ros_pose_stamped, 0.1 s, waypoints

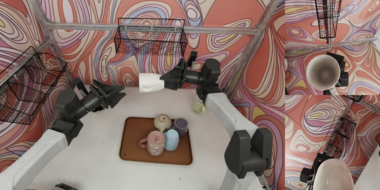R 400 -61 370, 14 99 6, 44 -1 -90, 63. L 323 96 376, 70 -70 12, -17 0 99, 41. Camera -85 -11 790, 69 5 -72, 6 -100 -1
right_pose: {position: {x: 0.3995, y: -0.0607, z: 0.3697}, orientation: {x: -0.677, y: -0.107, z: -0.214, w: 0.696}}
right_gripper: {position: 0.0628}
left_pose: {position: {x: 0.3233, y: 0.0956, z: 0.3759}, orientation: {x: 0.625, y: 0.219, z: 0.328, w: 0.673}}
left_gripper: {position: 0.0412}

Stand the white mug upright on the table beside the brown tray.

right_pose: {position: {x: 0.4043, y: -0.0588, z: 0.3630}, orientation: {x: -0.682, y: -0.093, z: -0.211, w: 0.694}}
right_gripper: {position: 0.0231}
left_pose: {position: {x: 0.3237, y: 0.0967, z: 0.3754}, orientation: {x: 0.625, y: 0.219, z: 0.328, w: 0.673}}
left_gripper: {position: 0.0404}
